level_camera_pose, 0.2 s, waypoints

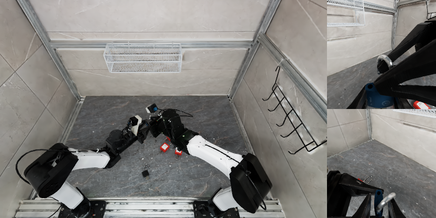R -68 631 463, -67 37 64, 70 0 72, 23. L -80 665 465, 70 0 72, 72 0 -70, 38. Camera 880, 0 76 65, 100 0 0
R483658366433537564570500572023 L480666366570500572572500430038

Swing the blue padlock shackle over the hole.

R482655367432533565569501572023 L480666366570500571571500430000
